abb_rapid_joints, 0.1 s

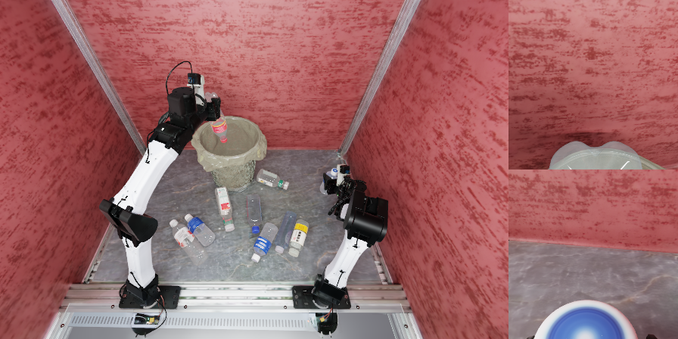R joints -25 115 47 58 -34 -5, 478 -424 115, 97 17 -16, 17 -99 0, 55. L joints -24 115 134 -28 -11 -8, 535 92 464, 96 -23 -15, -21 -97 10, 58. Camera -126 -60 885, 64 -1 -77, 0 -100 1
T_ROB_R: MoveAbsJ [-24.9,114.8,46.6,57.6,-34.4,-4.8], vmax, fine, tool0;
T_ROB_R: g_MoveTo 55.4;
T_ROB_L: MoveAbsJ [-24.3,114.5,134.3,-28.1,-11.4,-7.6], vmax, fine, tool0;
T_ROB_L: g_MoveTo 57.6;

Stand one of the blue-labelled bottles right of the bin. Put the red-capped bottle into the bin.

T_ROB_R: MoveAbsJ [-24.9,115.5,46.4,57.4,-34.3,-4.8], vmax, fine, tool0;
T_ROB_R: g_MoveTo 87.6;
T_ROB_L: MoveAbsJ [-24.5,121.8,134.5,-30.8,-11.2,-7.3], vmax, fine, tool0;
T_ROB_L: g_MoveTo 46.4;
